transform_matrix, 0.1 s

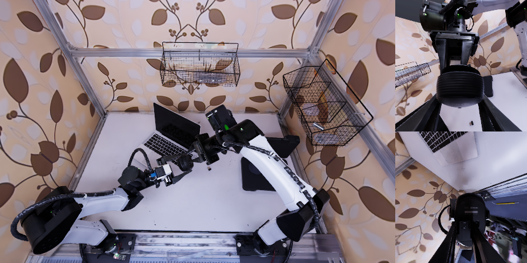R 227 -22 307, 1 73 -68, -78 -42 -46, 23. L 219 -3 275, 32 -92 24, -81 -39 -43, 57. Camera -130 -58 888, 63 2 -77, 1 -100 -1
right matrix: 0.620 -0.785 0.011 0.227 -0.539 -0.416 0.732 -0.022 -0.570 -0.460 -0.681 0.307; gripper: 0.023
left matrix: -0.490 -0.812 0.317 0.219 0.054 -0.391 -0.919 -0.003 0.870 -0.433 0.235 0.275; gripper: 0.057

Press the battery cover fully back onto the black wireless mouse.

right matrix: 0.623 -0.776 -0.098 0.222 -0.423 -0.439 0.793 -0.011 -0.658 -0.453 -0.602 0.304; gripper: 0.022
left matrix: -0.509 -0.806 0.304 0.215 0.080 -0.395 -0.915 -0.003 0.857 -0.441 0.266 0.282; gripper: 0.016
